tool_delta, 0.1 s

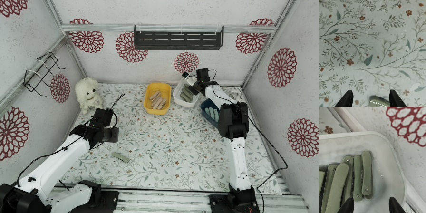R 214 690 743, -10 65 76, 65 -53 54, 46. L -245 672 376, -1 87 50, 100 5 -6, 45. Camera 792, -1 77 63, 100 1 0

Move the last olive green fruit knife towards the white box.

R483491466505495502499 L470501512511488472501
